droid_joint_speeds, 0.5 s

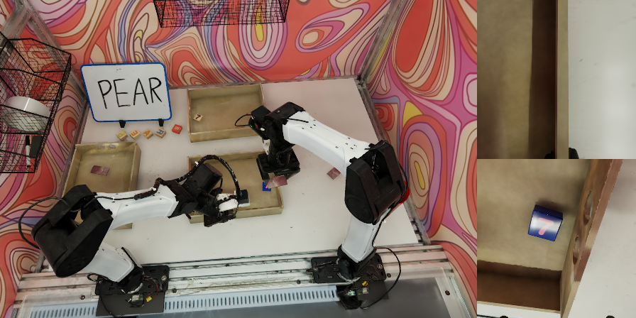R joints 35 104 85 -78 -4 23, 245 -118 113, -14 0 -99, 19 -98 -2, 58. L joints -48 87 39 -13 22 34, 168 22 34, 2 -57 -82, -100 -5 2, 7. Camera -136 -4 870, 51 -1 -86, -5 -100 -2

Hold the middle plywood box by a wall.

[0.15, 0.42, 0.42, 0.05, 0.17, -1.11, 0.83, 0.00, 0.00, 0.00, 0.00, 0.00, 0.00, 1.00]
